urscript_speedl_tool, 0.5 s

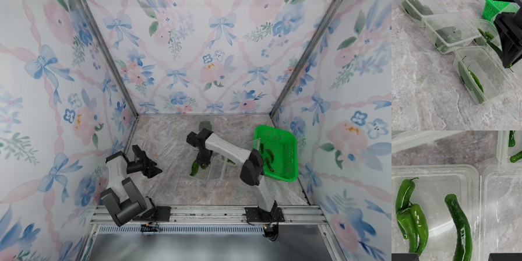R 41 783 346, 12 99 2, 93 -10 -36, 18. L -219 758 331, 80 41 44, 59 -39 -71, 74. Camera 886, 0 78 62, 100 1 0

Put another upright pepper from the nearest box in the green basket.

speedl(in_tool([0.065, 0.041, -0.039, 0.34, 0.28, 0.09]), a=5) # right
rq_move(197) # right
speedl(in_tool([0.000, 0.000, 0.000, 0.00, 0.00, 0.00]), a=5) # left
rq_move(0) # left
